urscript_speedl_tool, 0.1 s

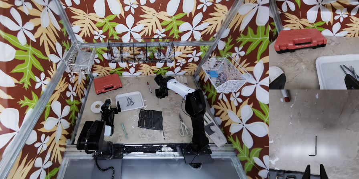R 207 818 536, -3 100 8, 100 3 -1, 13. L -196 767 454, -6 18 98, 100 -3 7, 94. Camera 892, -1 79 61, 100 2 0

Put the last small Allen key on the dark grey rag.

speedl(in_tool([-0.005, 0.002, 0.028, -0.03, -0.04, -0.01]), a=5) # right
rq_move(219) # right
speedl(in_tool([0.000, 0.000, 0.000, 0.00, 0.00, 0.00]), a=5) # left
rq_move(0) # left
